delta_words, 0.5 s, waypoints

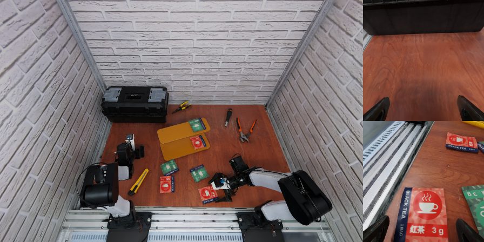R 167 897 241, -79 58 -21, -25 0 97, 89. L -283 873 489, -8 51 86, 100 7 5, 89. Camera 931, 0 79 61, 100 0 0

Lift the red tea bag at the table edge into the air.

R left 3 down 10 near 3 tipaway 0 open 1 L right 0
